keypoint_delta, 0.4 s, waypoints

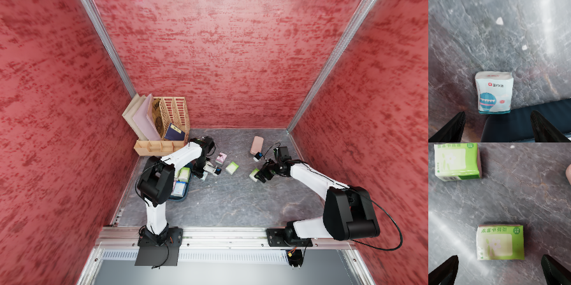R 282 721 368, -34 88 33, 71 1 70, 89. L -68 722 366, -2 100 -2, -35 -3 -93, 71. Camera 797, 1 77 63, 100 -1 0

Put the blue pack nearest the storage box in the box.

R500500500497499497503499503 L506553501502501507502498498
